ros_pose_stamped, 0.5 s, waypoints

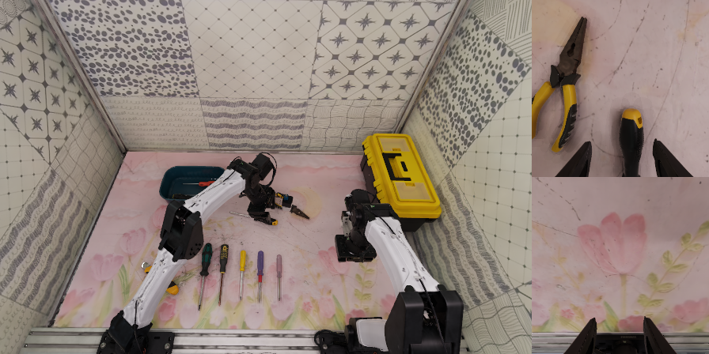R 210 -294 113, -1 0 -100, 0 -100 0, 44. L 399 -65 52, -8 -42 -90, -96 27 -5, 57. Camera -119 -42 902, 63 -1 -78, 0 -100 1
right_pose: {position: {x: 0.2098, y: -0.2944, z: 0.1135}, orientation: {x: 1.000, y: 0.000, z: -0.003, w: 0.002}}
right_gripper: {position: 0.0444}
left_pose: {position: {x: 0.3989, y: -0.0652, z: 0.0520}, orientation: {x: 0.584, y: -0.782, z: 0.148, w: 0.160}}
left_gripper: {position: 0.0568}

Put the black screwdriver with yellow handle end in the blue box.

right_pose: {position: {x: 0.2096, y: -0.2944, z: 0.1134}, orientation: {x: 1.000, y: 0.000, z: -0.003, w: 0.002}}
right_gripper: {position: 0.0447}
left_pose: {position: {x: 0.3927, y: -0.0576, z: 0.0114}, orientation: {x: 0.585, y: -0.784, z: 0.118, w: 0.170}}
